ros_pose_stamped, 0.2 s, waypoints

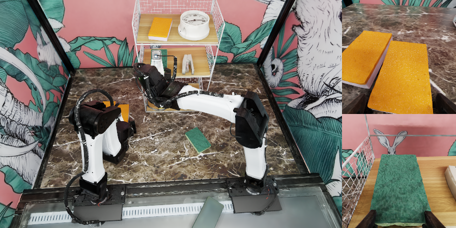R 408 51 285, 96 -6 -27, -6 -100 0, 53. L 340 249 16, 91 16 -39, 17 -98 0, 86. Camera -190 38 838, 57 -4 -82, -6 -100 0
right_pose: {position: {x: 0.4078, y: 0.0508, z: 0.2847}, orientation: {x: 0.795, y: -0.022, z: 0.605, w: 0.019}}
right_gripper: {position: 0.0535}
left_pose: {position: {x: 0.3398, y: 0.2485, z: 0.0156}, orientation: {x: -0.830, y: -0.072, z: -0.550, w: 0.048}}
left_gripper: {position: 0.0856}

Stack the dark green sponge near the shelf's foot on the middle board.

right_pose: {position: {x: 0.4117, y: 0.0527, z: 0.2860}, orientation: {x: 0.793, y: -0.026, z: 0.609, w: 0.014}}
right_gripper: {position: 0.0126}
left_pose: {position: {x: 0.3396, y: 0.2488, z: 0.0143}, orientation: {x: -0.831, y: -0.073, z: -0.549, w: 0.048}}
left_gripper: {position: 0.0863}
